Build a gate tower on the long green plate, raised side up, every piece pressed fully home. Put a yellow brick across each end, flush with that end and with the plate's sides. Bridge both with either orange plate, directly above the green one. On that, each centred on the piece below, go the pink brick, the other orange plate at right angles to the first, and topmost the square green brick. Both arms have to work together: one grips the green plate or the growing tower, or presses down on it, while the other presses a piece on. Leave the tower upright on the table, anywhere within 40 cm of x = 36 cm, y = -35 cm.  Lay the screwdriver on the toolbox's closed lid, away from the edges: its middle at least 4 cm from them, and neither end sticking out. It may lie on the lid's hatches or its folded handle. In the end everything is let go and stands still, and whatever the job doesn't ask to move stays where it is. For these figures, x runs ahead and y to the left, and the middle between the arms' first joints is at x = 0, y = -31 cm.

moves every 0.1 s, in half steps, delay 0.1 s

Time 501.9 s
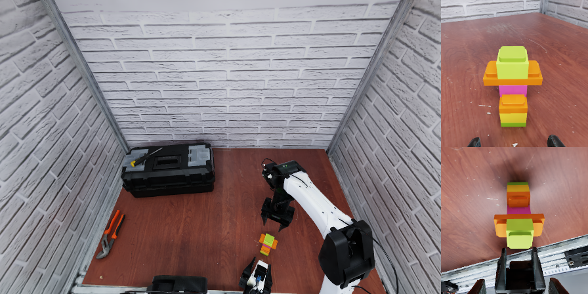C546 R540686324487595472590499456049 L532710302542520588590502457050

done
